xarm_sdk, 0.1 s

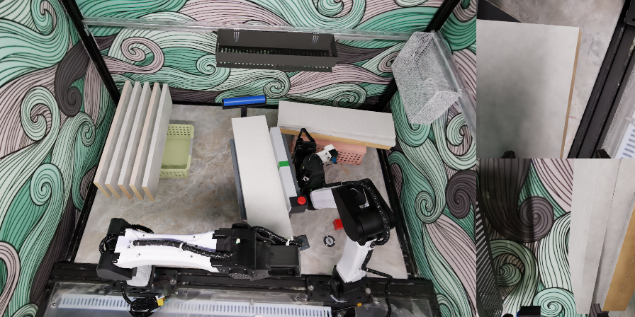R 477 -190 175, 100 0 -1, -1 0 -100, 51. L 54 -47 258, 34 -27 -90, -92 -32 -25, 49. Camera -122 28 1000, 51 0 -86, 4 -100 2
right.set_servo_cartesian([476.9, -190.1, 174.7, -90.9, -0.2, -90.3])
right.set_gripper_position(465)
left.set_servo_cartesian([54.4, -47.5, 258.5, -164.5, -21.0, -76.6])
left.set_gripper_position(445)

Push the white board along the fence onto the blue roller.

right.set_servo_cartesian([475.4, -184.2, 183.9, -90.7, -0.5, -76.8])
right.set_gripper_position(475)
left.set_servo_cartesian([70.4, -49.9, 258.1, -163.3, -22.3, -80.8])
left.set_gripper_position(449)
